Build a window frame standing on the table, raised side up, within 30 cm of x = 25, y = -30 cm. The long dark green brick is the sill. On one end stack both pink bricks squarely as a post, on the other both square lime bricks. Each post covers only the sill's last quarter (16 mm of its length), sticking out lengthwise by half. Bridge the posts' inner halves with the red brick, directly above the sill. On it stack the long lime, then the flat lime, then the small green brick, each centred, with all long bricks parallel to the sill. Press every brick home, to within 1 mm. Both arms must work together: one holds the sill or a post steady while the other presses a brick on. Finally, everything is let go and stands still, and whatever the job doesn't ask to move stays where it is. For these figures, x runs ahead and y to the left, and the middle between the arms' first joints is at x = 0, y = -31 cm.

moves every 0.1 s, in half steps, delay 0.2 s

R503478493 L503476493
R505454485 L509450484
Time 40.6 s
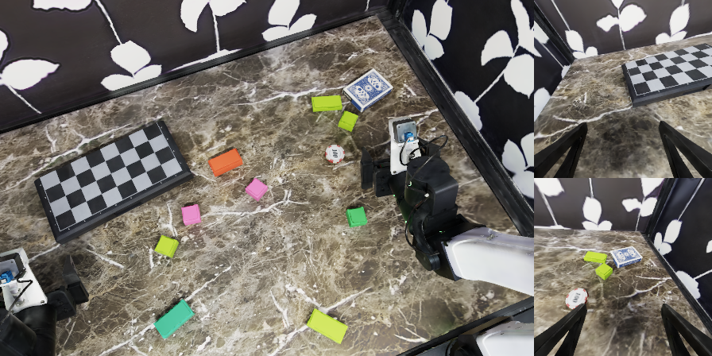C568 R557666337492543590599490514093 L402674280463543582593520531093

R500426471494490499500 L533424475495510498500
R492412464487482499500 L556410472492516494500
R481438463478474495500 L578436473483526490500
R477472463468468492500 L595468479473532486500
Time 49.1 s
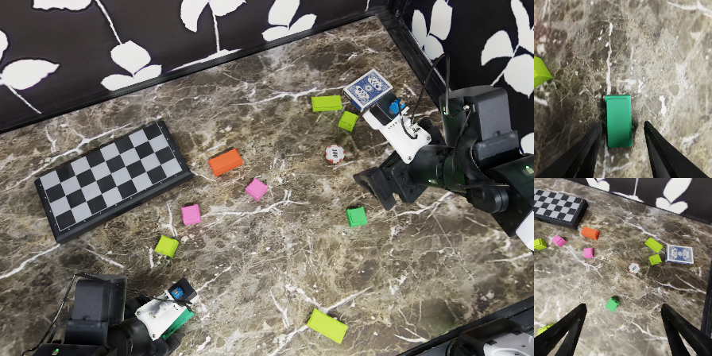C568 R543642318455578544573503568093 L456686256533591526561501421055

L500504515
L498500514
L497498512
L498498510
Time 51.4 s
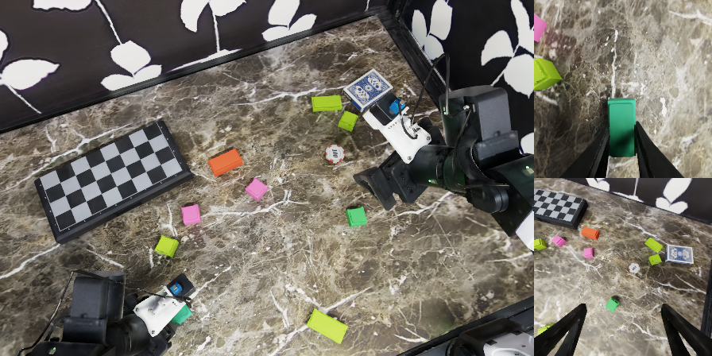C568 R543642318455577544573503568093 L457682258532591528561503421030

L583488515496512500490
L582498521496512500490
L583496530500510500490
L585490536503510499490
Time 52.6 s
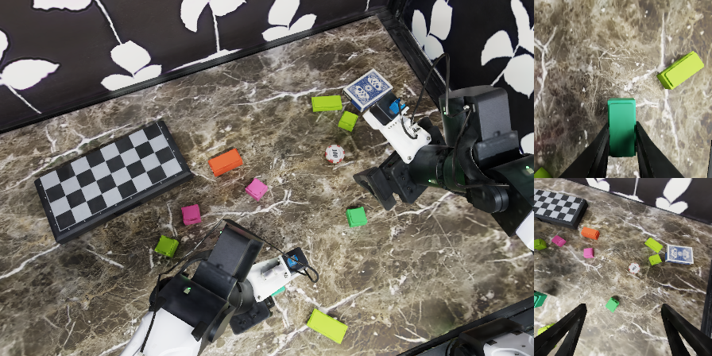C568 R543642318455577544573503568093 L498678270538591518539502408031

L560516522500510500490
L541510516503506499490
L527510514
L517512510
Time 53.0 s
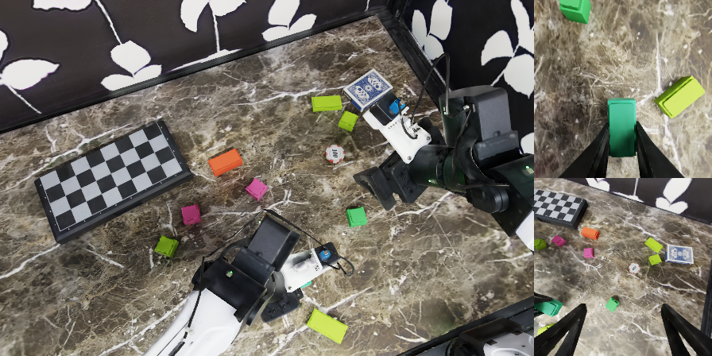C568 R543642318455577544573503568093 L508682273538591515534501406031

L515516511
L510524507
L508526501
L508522501
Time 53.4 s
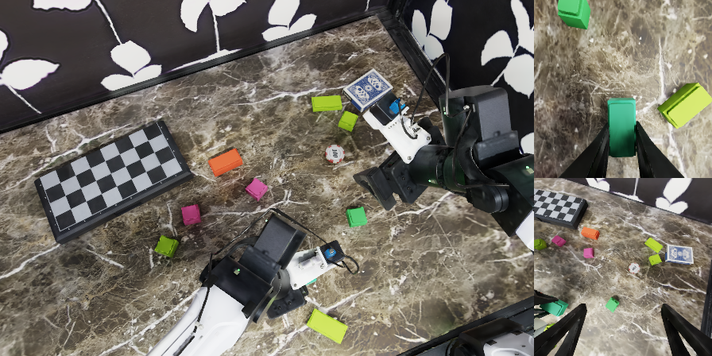C568 R543642318455577544573503568093 L510684274539590516533503406031

L507518503
L509518504
L508520501
L506516501
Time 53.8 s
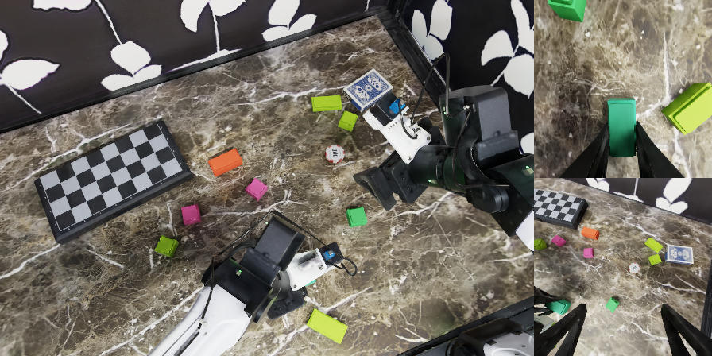C568 R543642318455577544573503568093 L510687274539590516533503406031

L506512501
L506508501
L504506500
L505506498
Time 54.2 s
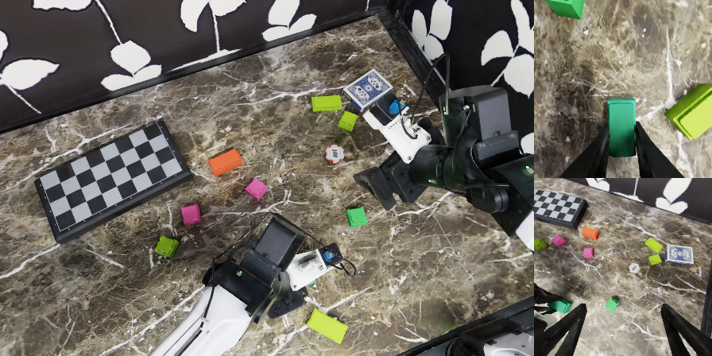C568 R543642318455577544573503568093 L511688275540590517534503406031

L505508498
L505506498
L503506497
L503508497
L501506498
L501506498
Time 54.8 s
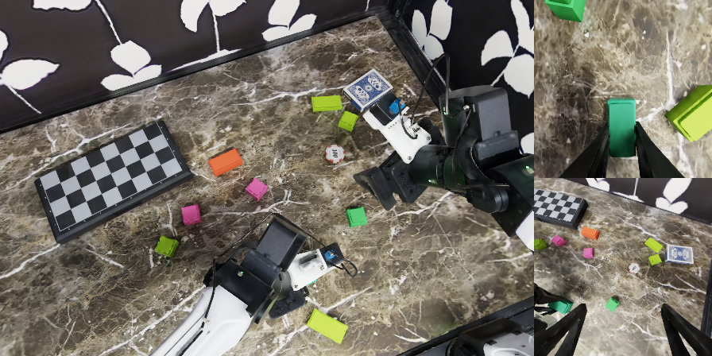C568 R543642318455577544573503568093 L511688275540590518533504406031

L499506497
L499506497
L499506497
L499506497497502501514
L499506497497502501513
L499504497497502501510
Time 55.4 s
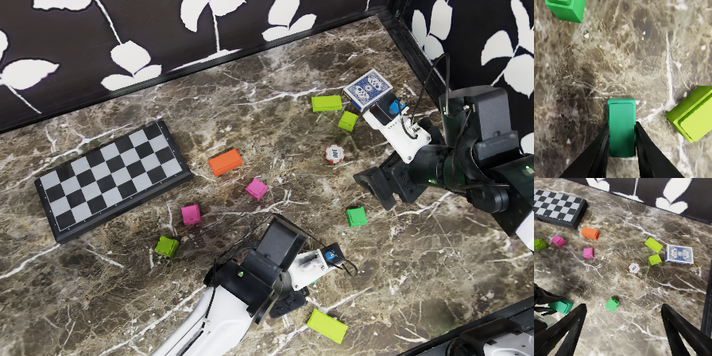C568 R543642318455577544573503568093 L511688275540590518533504406032

L498494499
L498494499
L498494499
L498468499
L500440500
L492422499503500493500
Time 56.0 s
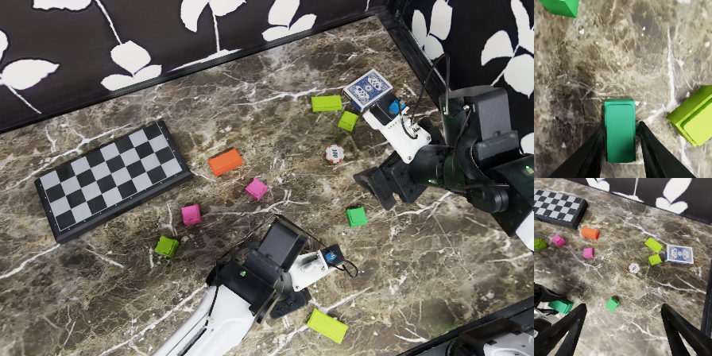C568 R543642318455577544573503568093 L511690274539590516533503406042

L490406502510500483500
L477412498517500466500
L468424494523500453500
L462440496527498444506
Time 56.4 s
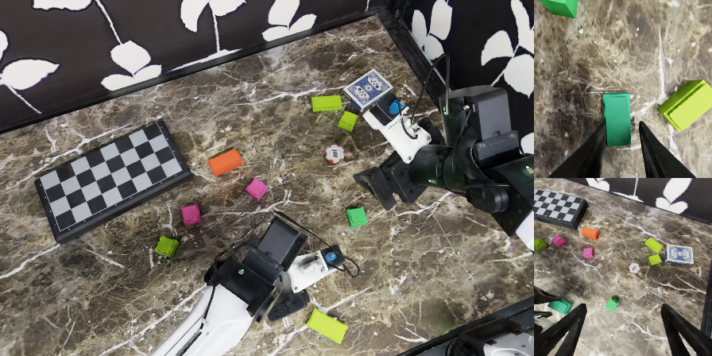C568 R543642318455577544573503568093 L510685272539591514532501405042

L471442507531500439506
L484432512537502436505
L487422518543504434500
L487418518545504433500
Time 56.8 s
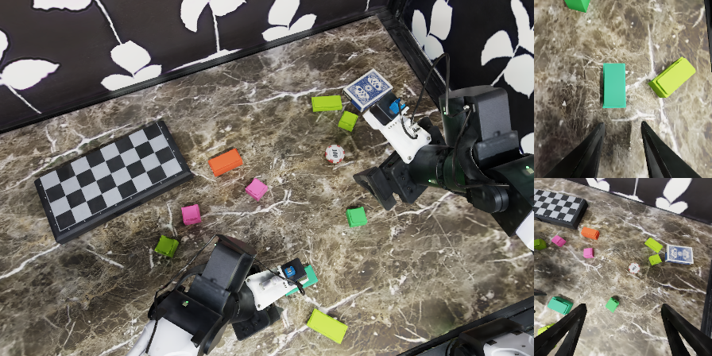C568 R543642318455577544573503568093 L500685267554582518536497407048

L486418518547506433500
L483416514547506433505
L480414511547506433505
L478418510548506436505
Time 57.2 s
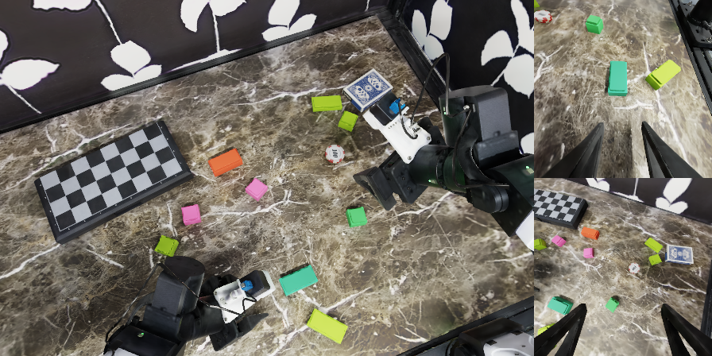C568 R543642318455577544573503568093 L495684265572563527539496408050

L479424508546506442500
L485436509540508454500
L490450507534508469500
L497454507529508478500
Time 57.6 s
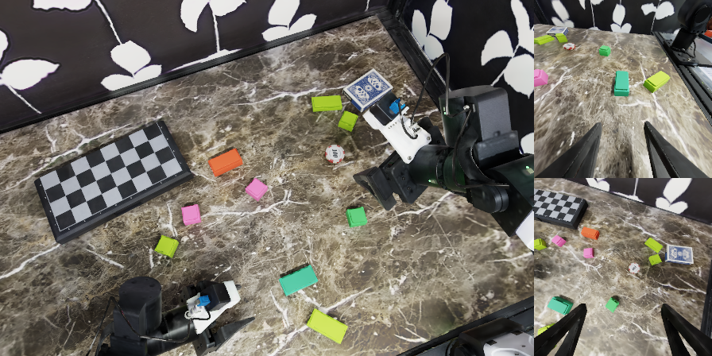C568 R543642318455577544573503568093 L491682265585539535540496408055

L496466505524506485500
L495478502518504488500
L491482500515502491500
L491484500514502493500
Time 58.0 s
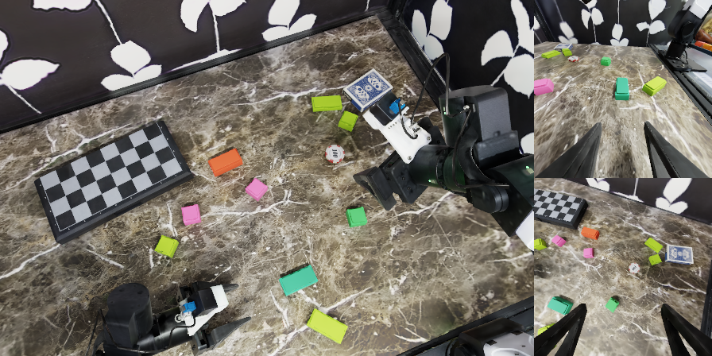C568 R543642318455577544573503568093 L490680265589529536538499408055

L491486500514502493500
L493486501514502493500
L493482501513502495500
L495474502513502495500
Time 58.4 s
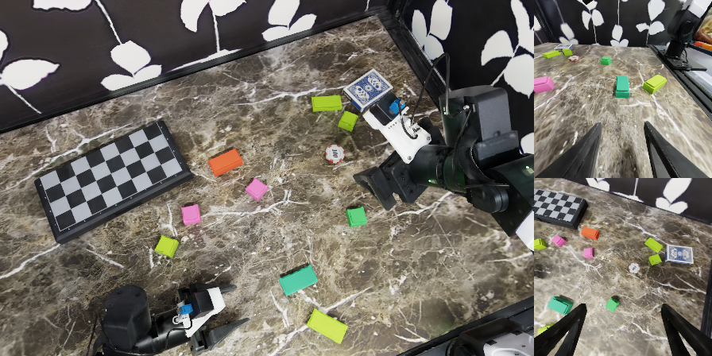C568 R543642318455577544573503568093 L489682265589528536538499408055

L496472505515502496500
L497472503513502495500
L497472503513502495500
L497474503512502497500
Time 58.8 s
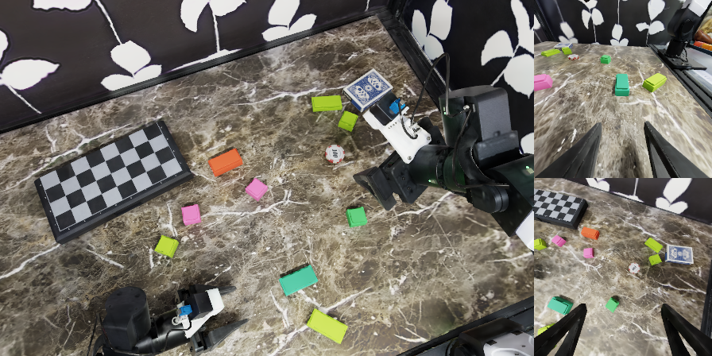C568 R543642318455577544573503568093 L489683265589527536538499407055

L498480504510502498500
L501484503507500499500
L501490503
L500496500
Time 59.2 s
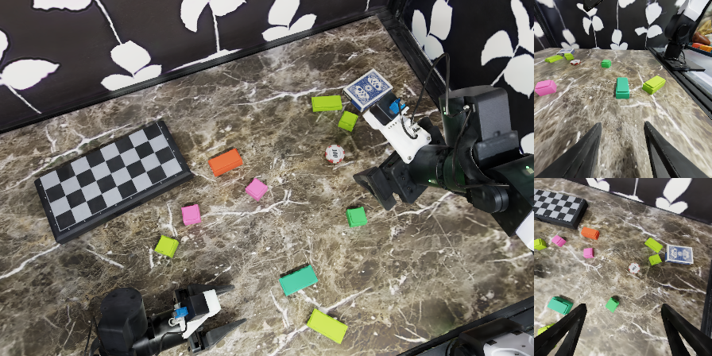C568 R543642318455577544573503568093 L489681265590524537537502407055

hold
hold
hold
hold
